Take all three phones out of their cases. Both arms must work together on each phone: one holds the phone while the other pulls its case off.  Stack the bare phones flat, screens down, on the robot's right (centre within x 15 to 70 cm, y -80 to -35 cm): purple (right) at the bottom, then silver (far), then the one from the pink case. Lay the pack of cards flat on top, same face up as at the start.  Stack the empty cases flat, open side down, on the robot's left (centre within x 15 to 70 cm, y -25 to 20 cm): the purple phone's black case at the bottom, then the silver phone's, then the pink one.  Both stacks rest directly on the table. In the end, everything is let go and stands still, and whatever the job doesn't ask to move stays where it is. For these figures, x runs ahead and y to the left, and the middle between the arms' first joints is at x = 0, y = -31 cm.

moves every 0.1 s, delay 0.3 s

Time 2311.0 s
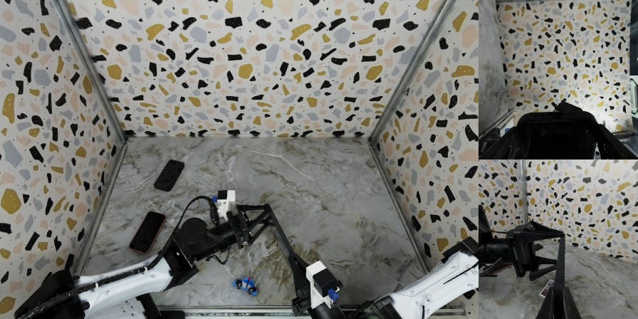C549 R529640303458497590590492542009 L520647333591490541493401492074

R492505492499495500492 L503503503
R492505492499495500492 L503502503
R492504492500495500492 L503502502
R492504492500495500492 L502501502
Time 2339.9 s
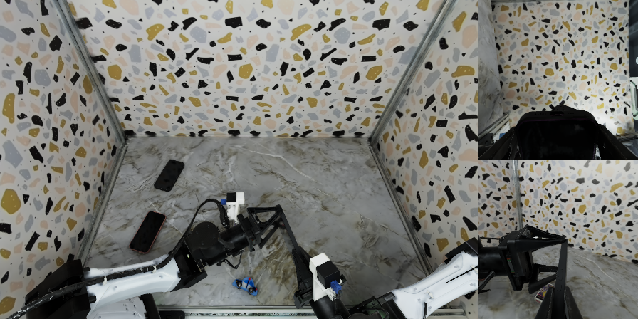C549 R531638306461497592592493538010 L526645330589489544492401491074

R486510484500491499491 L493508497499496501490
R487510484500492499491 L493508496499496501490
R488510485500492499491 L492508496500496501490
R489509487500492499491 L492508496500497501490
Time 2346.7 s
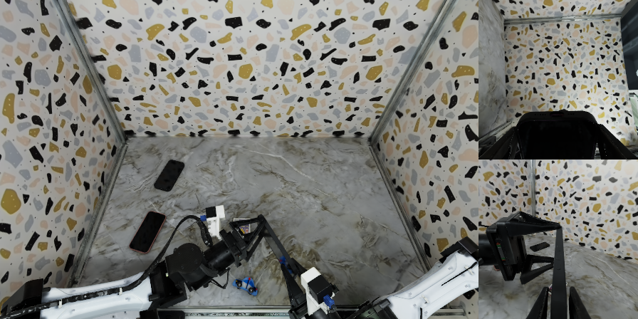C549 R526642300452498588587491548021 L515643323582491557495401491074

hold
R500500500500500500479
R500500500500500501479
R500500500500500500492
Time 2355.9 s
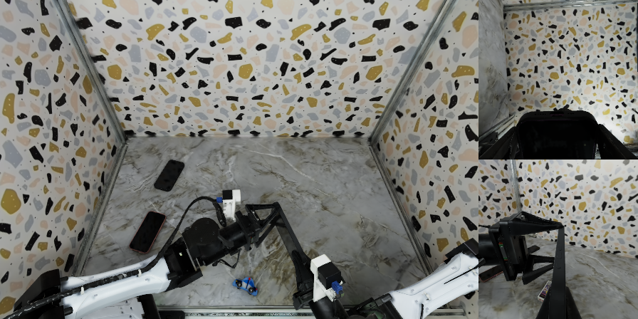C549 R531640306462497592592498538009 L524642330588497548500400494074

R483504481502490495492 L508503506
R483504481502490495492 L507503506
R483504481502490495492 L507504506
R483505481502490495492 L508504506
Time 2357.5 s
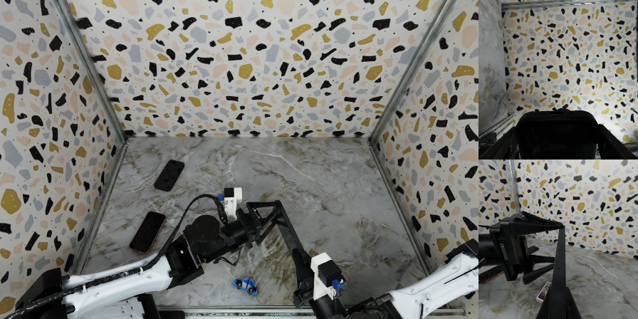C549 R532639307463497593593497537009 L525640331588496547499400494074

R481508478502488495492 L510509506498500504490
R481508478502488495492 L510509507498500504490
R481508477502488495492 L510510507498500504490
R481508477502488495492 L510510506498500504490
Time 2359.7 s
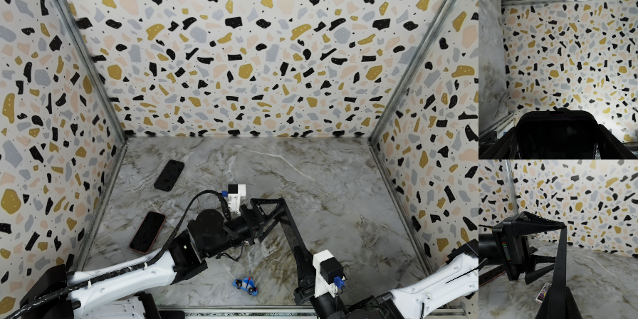C549 R532639308464497593593499536010 L527640332589498545500400495074

R478507474503487493491 L510511508497499504490
R478507474503487492491 L510511508497499504490
R478507474503487492491 L510511508497499504490
R478508474503487492491 L510512508497499504490
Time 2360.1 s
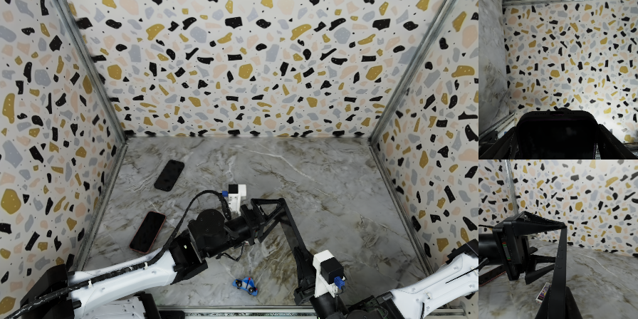C549 R532639308464497593593500536010 L527640332589499545501400495074

R479508475503487492491 L510512508497499504490
R478508474503487493491 L510512508497499504490
R478508474503487493491 L510512508497499504490
R478508474503487492491 L510512508497499504490
R479507474503487493491 L508511507498499504490
R479508474503487492491 L506510505498498503490
R478508475503487492491 L504509504498498503490
R478508475503487492491 L502509503499497502490
R479508474503487493491 L501510502499497502490
R479508474503487492491 L500512501499496502490
R479508475503487492491 L499511500499496502490
R479508476503488493491 L498511500499496501490
R480508477503489493491 L497510500499496501490
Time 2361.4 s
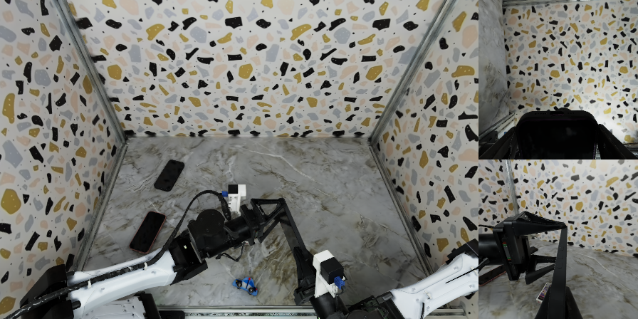C549 R532639307464497593593500536010 L527640332589499545501400495074

R480507478503489493491 L496510499500497500490
R482507479503489493491 L496509499500497500490
R483506480503490493491 L496508499500497500490
R484506481503490494491 L496507498500497500490
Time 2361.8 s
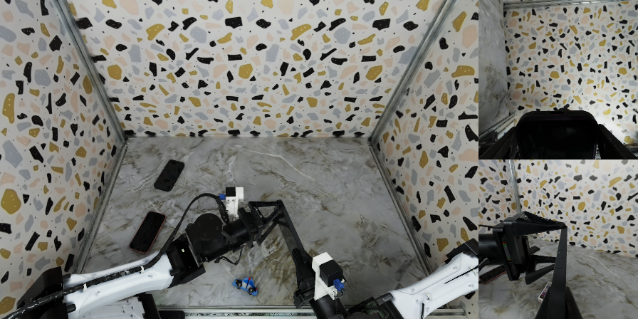C549 R531639306462497592592499538010 L525641331588498547500400495074

R485506482502491494491 L495507498500497499490
R486506483502491494491 L495507498501497499490
R487506484502491494491 L495507498501497499490
R488505485502492495491 L495506497501497499490
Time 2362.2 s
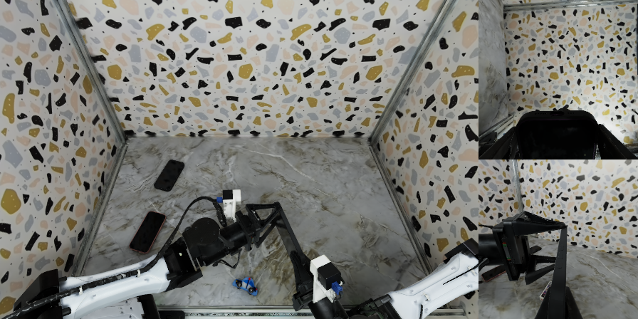C549 R530639305461497592592498539010 L524641330587497549499400495074

R488504486502492495491 L494505497501497499490
R489503487502493495491 L493504496501497498490
R489503488502493496491 L493503496501498498490
R490502489502493496491 L493503495502498498490
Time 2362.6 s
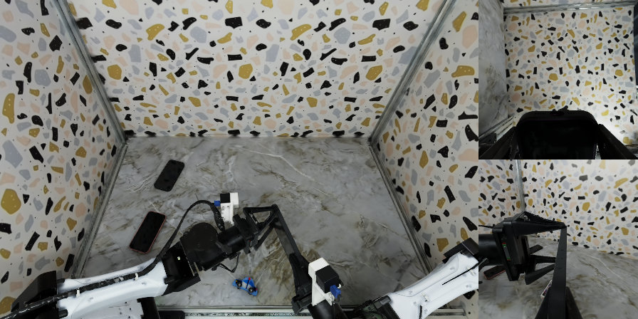C549 R529640304459497591591497541010 L523642328586496550498400494074

R491501490501494496491 L493502495502498498490
R493501492501495497491 L492501494502499498490
R494500494501496497491 L492501494502499498490
R495500496501496498491 L491501494502498498490
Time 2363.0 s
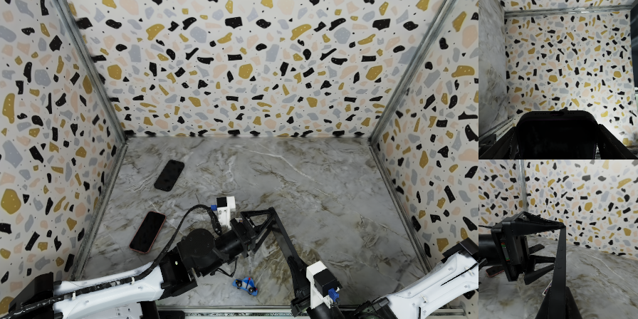C549 R528641303457497590590495543010 L521642327585494553497400494074

R496500498501497498491 L490502494502497498490
R497500499501498498491 L490502495501497498490
R497501500 L490501495501497498490
L490501495501497498490
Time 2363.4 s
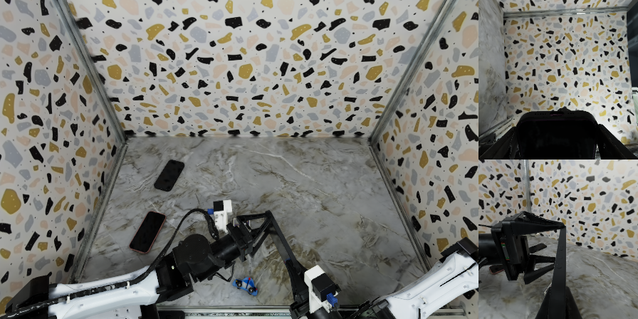C549 R527641301455497589589494545010 L519642325584493554496400493074

L491501496501497499490
R501501502 L493501498
R502501503 L495502499
R503502503 L496503499
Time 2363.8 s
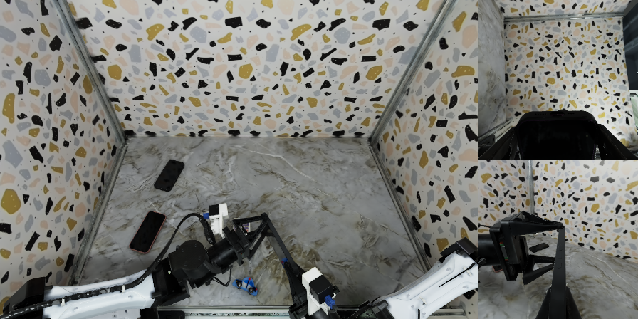C549 R526641300453498588588492547009 L517642323582492556495400492074

R503502503 L497503499
R503503503 L497503500
R504502503 L499503499
R504502503 L500502499
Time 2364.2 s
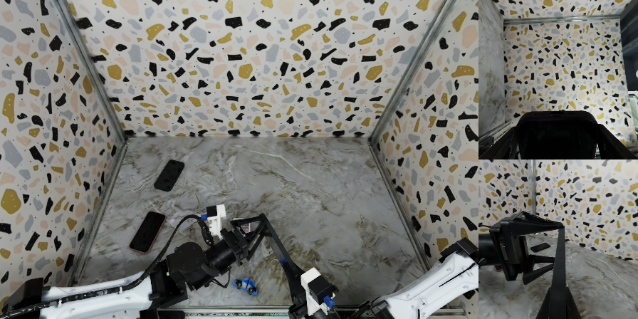C549 R525641300451498587587491548009 L516642323581491557494400492074

R504501503
R504500503
R504500503
R504500503
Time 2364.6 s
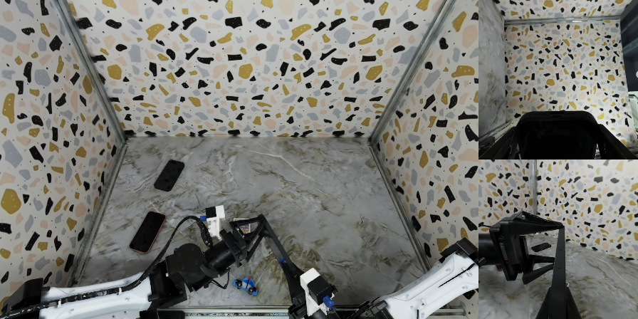C549 R525641300451498587587491549009 L515643323581491558495400492074

R504500503
R504500502
R504500502 L500500500501501500519
R503500502 L500500500501501500519
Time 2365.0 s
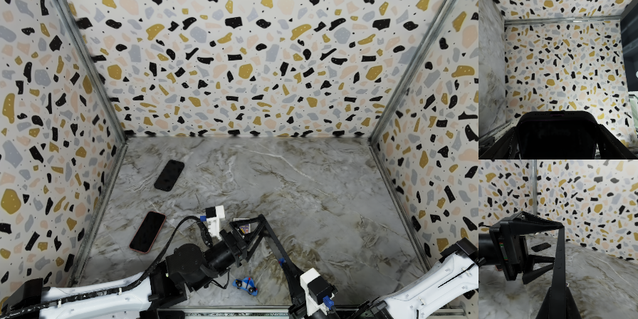C549 R525641300451498587587491549009 L515643323581491558495400492074

R502499502 L500501500501501500513
R501498501 L501506501
R501498500 L501506501
R501498500 L501506501
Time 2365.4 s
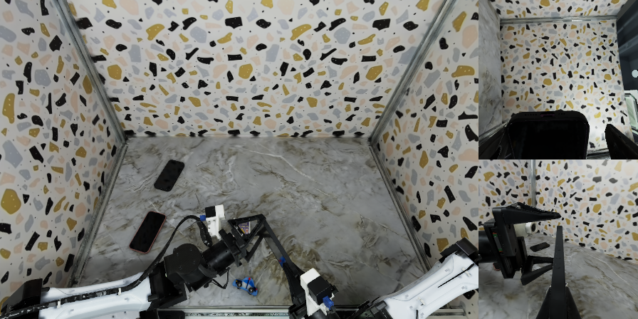C549 R526642300452498588587491548009 L515641323581488557492401491091

R501498500 L501506501
R501498501 L501506501
R501498501 L501506501
R501498501 L501506501
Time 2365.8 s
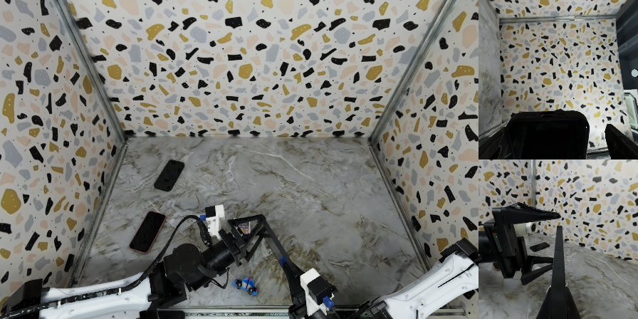C549 R526642300452498588587491548009 L515641323582488556492401491091

L501505501
L501505501
L501505501
L500504501
L500503501
L500502500
L500502500
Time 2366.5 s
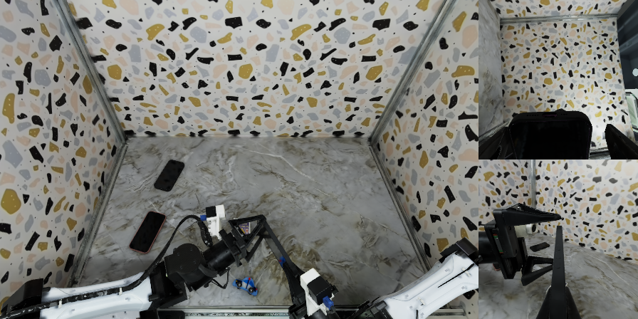C549 R526642300452498588587491548009 L515642323582489556493401491091

L500502500
L500502500
hold
hold
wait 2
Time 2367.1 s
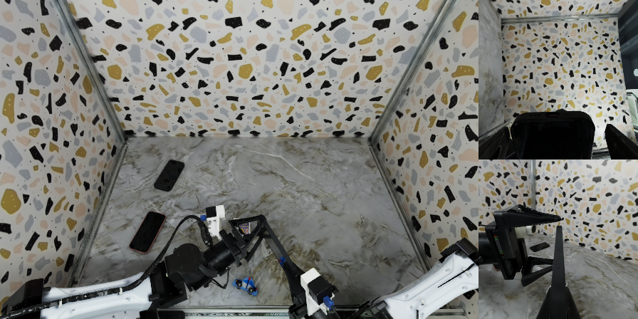C549 R526642300452498588587491548009 L515642323582489556493401491091

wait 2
L487501492
L475503483501500501500
L469503479
L478504486508500506500
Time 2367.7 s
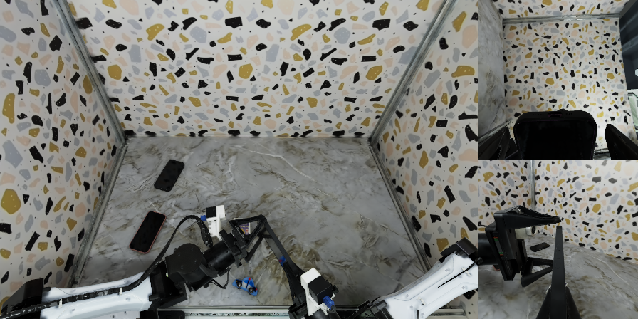C549 R526642300452498588587491548009 L515643323582490557494401491091

L490510496513500513500
L498516501518500518500
L499514500521502519500
L499509498523504518500
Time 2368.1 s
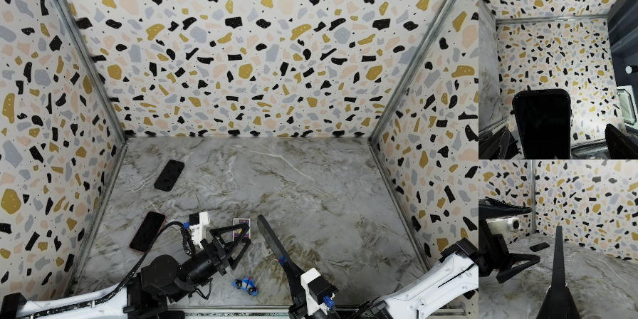C549 R526642300452498588587491548009 L506640317582485556492401486091

L499506496524505517500
L499506494524505516500
L499506493525506516500
L499505493525506516500
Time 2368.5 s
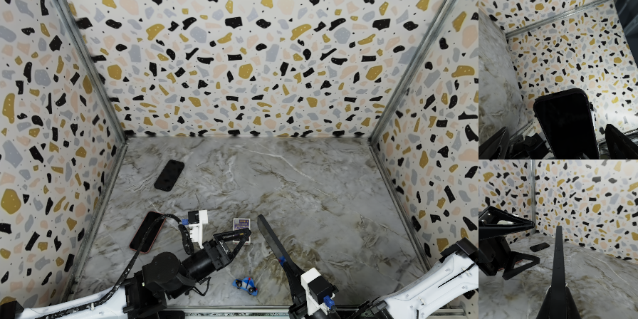C549 R526642300452498588587491548009 L505645319583490555510406468091

L499506494525506516500
L499507492525506516500
L498507492526506515500
L498506492526506515500
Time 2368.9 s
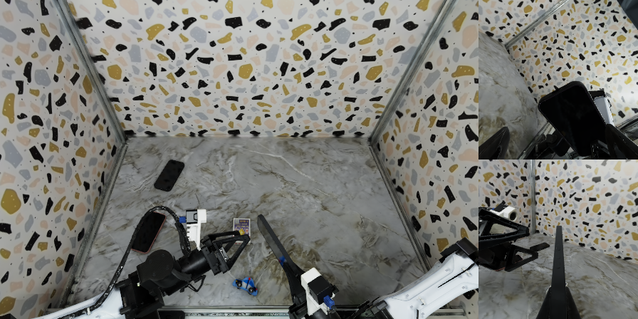C549 R526641300452498588587491548009 L503645318586490550522418447091

L498506492526506514500
L498506491526506514500
L498506491526507513500
L498506491527507513500
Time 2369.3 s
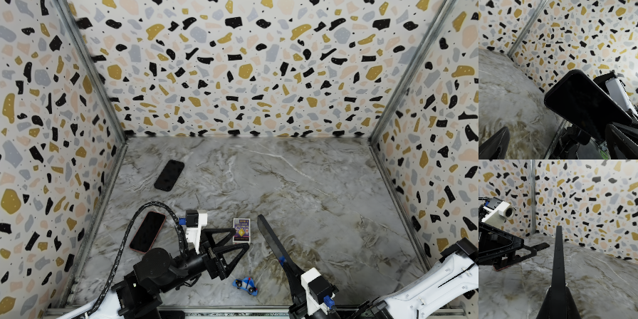C549 R526641300452498588587491548009 L502647317588491546531437428091

L497506491527507513500
L497506489527507512500
L497505489527507512500
L497506489527507512500
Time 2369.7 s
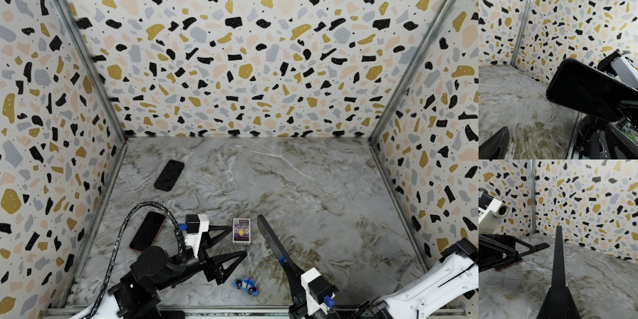C549 R526641300452498588587491548009 L500649317591492541535461415091

L497507489527507512500
L497508489527507511500
L497508489527507511500
L497508489527507510500
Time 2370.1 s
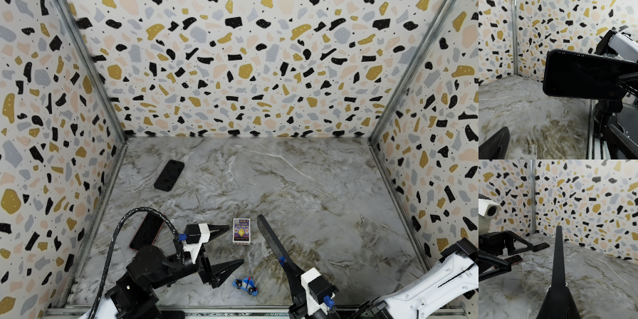C549 R526641300452498588587491548009 L499651315593493536535489407091

L496507488527507510500
L496507488527507509500
L496507488527507509500
L496509488527507509500
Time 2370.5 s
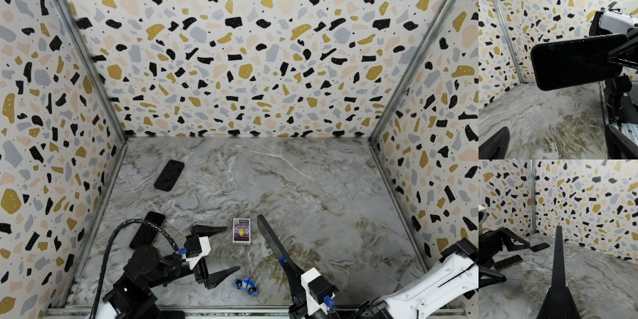C549 R526641300452498588587491548009 L497653313595494530531517406091

L496509488526508509500
L496509488526508508500
L496509487526508508500
L496510486526508507500
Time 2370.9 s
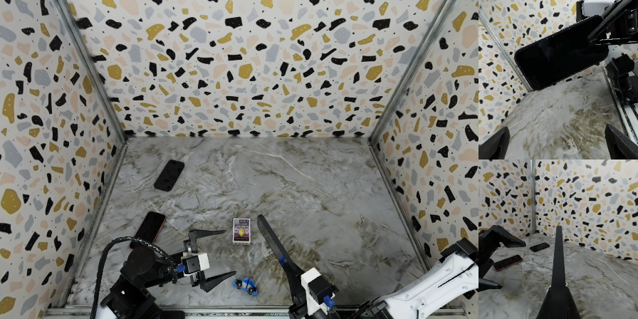C549 R526641300452498588587491548009 L495655311597495525525544414091

L495509486527508507500
L495510487526508507500
L495510487526508507500
L496511486525508506500
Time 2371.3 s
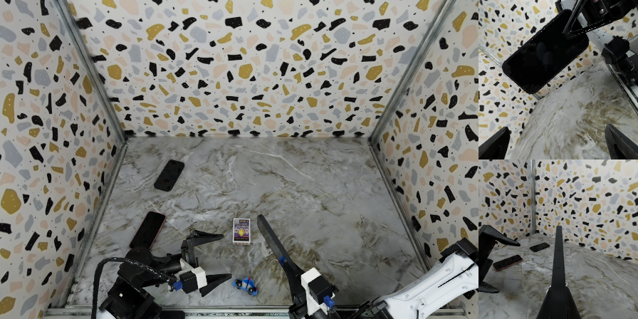C549 R526641300452498588587491548009 L494657309598496520517568428091

L495512486525508506500
L495512486525508506500
L495511487525508505500
L495511487523508505500
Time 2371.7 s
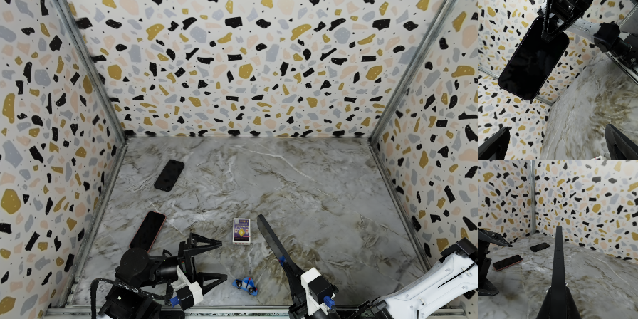C549 R526641300452498588587491548009 L492659307599497514510586450091

L496511487521508504500
L496510489517507503500
L497510489515507503500
L496510490516506503500
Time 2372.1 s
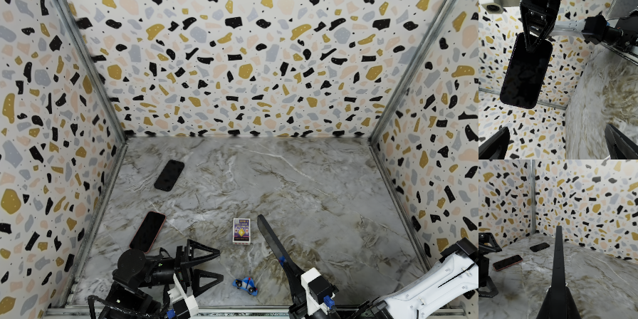C549 R526641300452498588587491548009 L490660304600498509505597475091

L496509490514506502500
L498508492508505502500
L499507494502504502500
L500505496498503501500
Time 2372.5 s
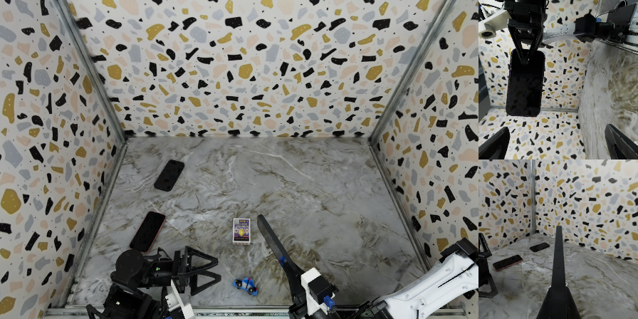C549 R526641300452498588587491548009 L489662302600498504502600496091

L500505497496502501500
L500505498495501501500
L500504498495501501500
L500504498495501501500
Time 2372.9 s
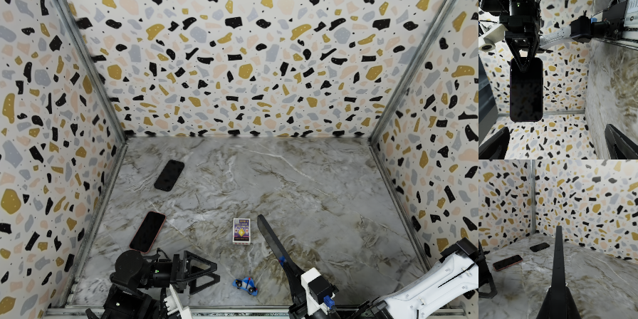C549 R526641300452498588587491548009 L488663301600499502501600504091

L500503499496501501500
L500502499
hold
hold
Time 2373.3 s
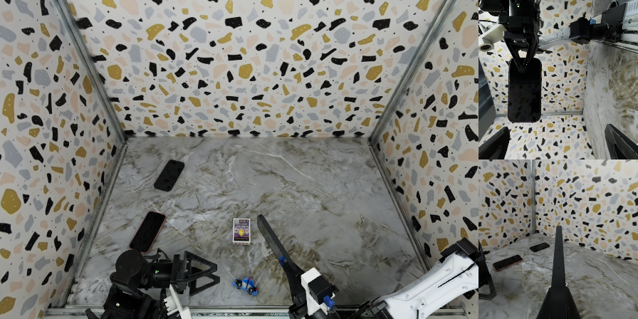C549 R526641300452498588587491548009 L488664300600499501501600502091

hold
hold
hold
R491505508499492500493
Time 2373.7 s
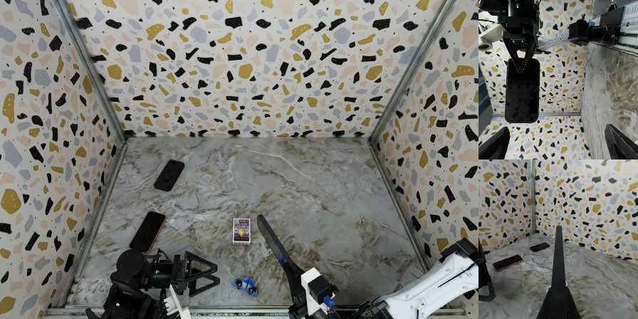C549 R526641300452498588587491548009 L488664300600500500500600500091

R481509517499484501493
R476515521499477501493
R473523516500471499493
R471527505500467497493
R472526498500464498493
